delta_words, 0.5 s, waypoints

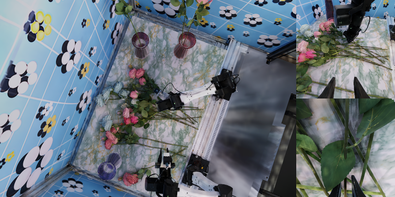R 121 1181 65, -13 98 12, 60 -2 80, 15. L 87 990 -221, 1 46 89, 100 0 -2, 29. Camera 1210, 0 100 6, 100 0 0

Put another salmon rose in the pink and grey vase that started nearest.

R tipaway 0 close 15 L right 1 tipaway 0 open 1
